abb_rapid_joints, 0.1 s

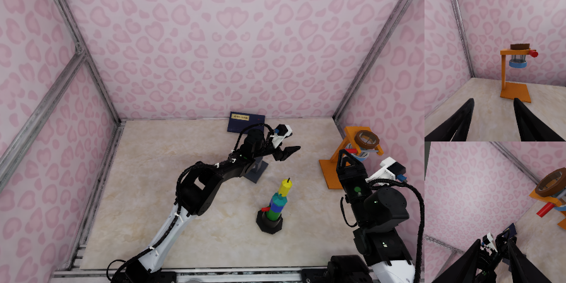R joints 1 27 27 3 3 56, 274 -309 319, 100 -3 4, 2 -56 -83, 45. L joints -43 149 114 37 33 2, 452 -236 176, 25 -97 2, -97 -25 -5, 65. Camera -108 85 871, 63 -1 -78, -1 -100 0
T_ROB_R: MoveAbsJ [1.4,27.1,27.3,3.0,2.7,55.5], vmax, fine, tool0;
T_ROB_R: g_MoveTo 44.5;
T_ROB_L: MoveAbsJ [-42.8,149.0,114.3,36.8,33.0,2.3], vmax, fine, tool0;
T_ROB_L: g_MoveTo 65.5;

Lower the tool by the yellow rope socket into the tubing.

T_ROB_R: MoveAbsJ [-0.4,23.2,29.4,-3.5,-9.2,44.2], vmax, fine, tool0;
T_ROB_R: g_MoveTo 45.4;
T_ROB_L: g_MoveTo 66.0;
